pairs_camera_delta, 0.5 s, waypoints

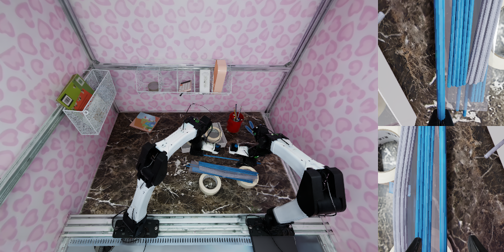R 259 180 829, -49 49 72, 17 -75 64, 45. L 55 154 851, 15 67 73, -16 75 -65, 3. Camera 871, 0 -64 -77

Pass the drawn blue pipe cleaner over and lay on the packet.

R: position x=+0 y=+0 z=+0 rotation rx=+0.1 ry=-0.1 rz=-0.3 grip=-1 | L: position x=+4 y=-3 z=+1 rotation rx=+0.7 ry=-0.4 rz=+0.3 grip=-3
